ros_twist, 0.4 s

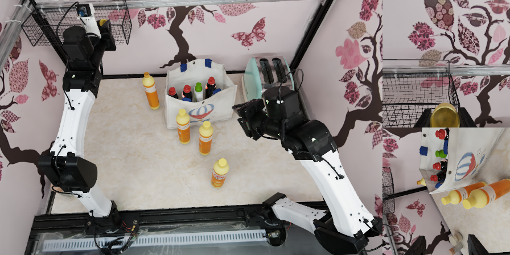R 245 -159 369, 66 45 -60, -48 -36 -80, 45. L 542 257 483, 100 -9 0, -9 -100 3, 26. Camera -136 -8 962, 50 -1 -87, -4 -100 -2

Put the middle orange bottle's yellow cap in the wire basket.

right_twist: {linear: {x: -0.007, y: -0.054, z: 0.008}, angular: {x: 0.19, y: 0.33, z: -0.54}}
right_gripper: {position: 0.046}
left_twist: {linear: {x: 0.015, y: -0.001, z: -0.002}, angular: {x: 0.00, y: 0.00, z: -0.01}}
left_gripper: {position: 0.000}
